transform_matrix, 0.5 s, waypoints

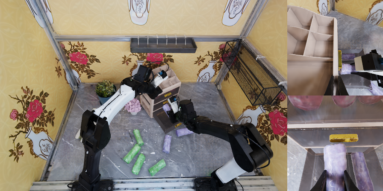R 387 -117 118, 70 38 -60, 48 -88 0, 26. L 432 -48 259, 38 -68 -63, -88 -48 0, 8. Camera -140 63 885, 65 -2 -76, -2 -100 1
right matrix: 0.527 0.479 0.702 0.387 0.288 -0.878 0.382 -0.117 0.799 0.001 -0.601 0.118; gripper: 0.026
left matrix: 0.304 -0.876 0.376 0.432 -0.549 -0.483 -0.683 -0.048 0.779 0.001 -0.627 0.259; gripper: 0.008

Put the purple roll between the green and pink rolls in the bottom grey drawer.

right matrix: 0.673 0.499 0.546 0.400 0.373 -0.866 0.332 -0.142 0.639 -0.019 -0.769 0.067; gripper: 0.000
left matrix: 0.326 -0.854 0.406 0.440 -0.535 -0.521 -0.666 -0.048 0.780 0.000 -0.626 0.257; gripper: 0.000
